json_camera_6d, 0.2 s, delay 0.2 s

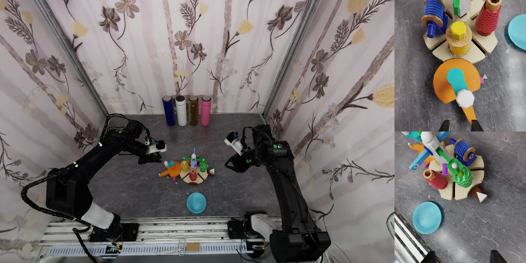R 142 132 710, -53 31 79, 71 -35 62, 45. L -187 134 815, 64 47 61, 3 77 -63, 19. Camera 877, 0 -64 -77
{"right": {"position": [0.142, 0.132, 0.710], "rotation": [-0.466, -0.885, 0.027, 0.705, -0.353, 0.615], "gripper": 0.045}, "left": {"position": [-0.187, 0.134, 0.815], "rotation": [0.772, -0.421, -0.477, 0.032, 0.774, -0.632], "gripper": 0.019}}

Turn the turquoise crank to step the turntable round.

{"right": {"position": [0.142, 0.131, 0.710], "rotation": [-0.466, -0.884, 0.025, 0.705, -0.354, 0.615], "gripper": 0.046}, "left": {"position": [-0.187, 0.136, 0.814], "rotation": [0.770, -0.429, -0.472, 0.031, 0.764, -0.645], "gripper": 0.018}}
